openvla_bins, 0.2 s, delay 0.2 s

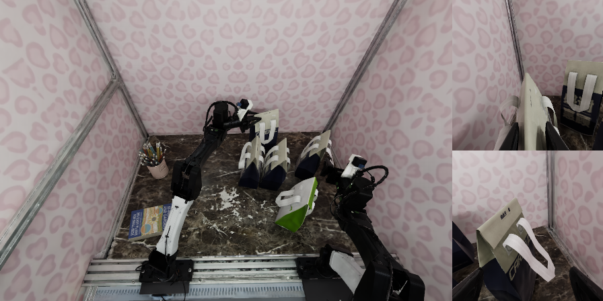R 462 53 778, 17 -71 68, 98 22 -2, 89. L 145 -154 870, 96 -21 16, 26 81 -53, 28. Camera 877, -1 -63 -77

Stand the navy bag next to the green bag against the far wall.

128 128 128 128 128 128 255 129 131 132 127 129 130 1
